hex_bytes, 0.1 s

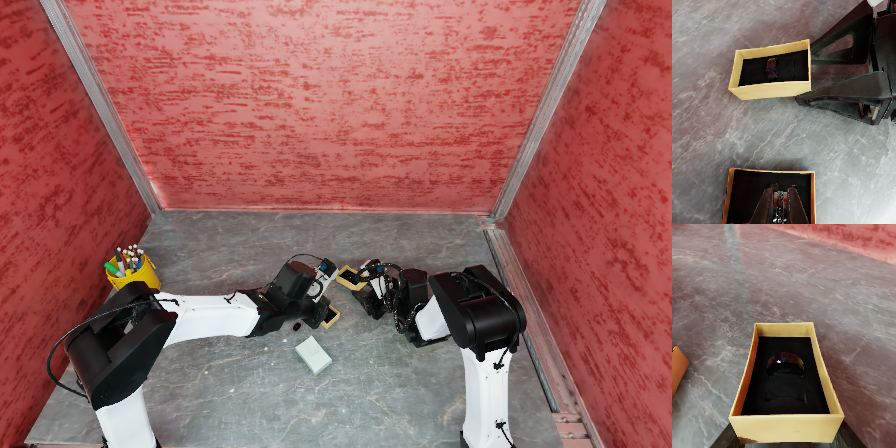R 68 782 536, -66 38 65, 70 0 72, 45. L -30 740 468, 48 69 54, 75 0 -67, 8. Camera 815, 0 71 71, 100 0 0

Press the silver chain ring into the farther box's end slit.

7E38108068037EF7FE8F57F680680D800800800F5F
